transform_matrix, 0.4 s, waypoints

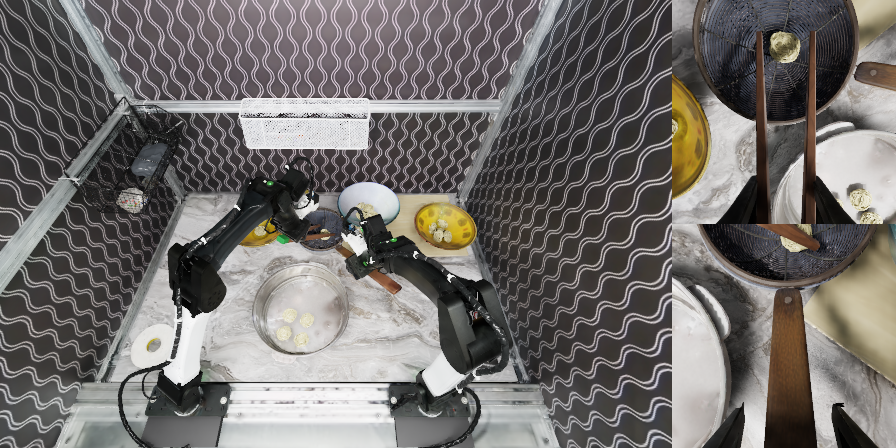R 350 -133 114, 39 30 -87, 61 -79 -1, 61. L 412 48 173, 21 -16 -96, -60 -80 0, 39. Camera -124 -68 892, 63 0 -78, 0 -100 0
right matrix: 0.693 0.608 0.388 0.350 0.527 -0.794 0.304 -0.133 0.493 -0.006 -0.870 0.114; gripper: 0.061
left matrix: 0.769 -0.603 0.212 0.412 -0.582 -0.798 -0.156 0.048 0.264 -0.003 -0.965 0.173; gripper: 0.039

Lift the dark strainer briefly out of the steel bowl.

right matrix: 0.697 0.609 0.380 0.348 0.528 -0.793 0.302 -0.134 0.485 -0.010 -0.874 0.113; gripper: 0.062
left matrix: 0.761 -0.614 0.210 0.409 -0.596 -0.789 -0.148 0.053 0.256 -0.012 -0.967 0.173; gripper: 0.037
